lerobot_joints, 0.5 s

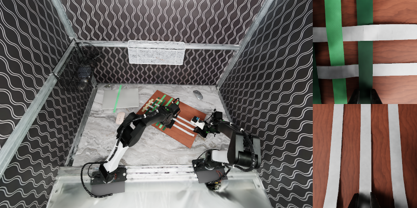R joints -18 73 28 -30 -32 -64, 229 -285 28, 36 44 -82, 77 -64 -1, 14. L joints -55 128 99 -45 -4 -13, 296 -86 25, 20 -17 -96, -66 -76 0, 14. Camera -142 83 885, 59 -11 -80, -12 -99 4
{"right_j1.pos": -18.1, "right_j2.pos": 72.9, "right_j3.pos": 27.7, "right_j4.pos": -30.3, "right_j5.pos": -32.3, "right_j6.pos": -64.2, "right_grip.pos": 15, "left_j1.pos": -54.6, "left_j2.pos": 128.1, "left_j3.pos": 99.1, "left_j4.pos": -45.4, "left_j5.pos": -3.7, "left_j6.pos": -12.7, "left_grip.pos": 16}

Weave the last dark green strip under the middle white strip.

{"right_j1.pos": -18.3, "right_j2.pos": 73.5, "right_j3.pos": 28.1, "right_j4.pos": -30.2, "right_j5.pos": -32.4, "right_j6.pos": -64.4, "right_grip.pos": 37, "left_j1.pos": -54.6, "left_j2.pos": 128.1, "left_j3.pos": 99.7, "left_j4.pos": -45.9, "left_j5.pos": -3.6, "left_j6.pos": -12.6, "left_grip.pos": 29}
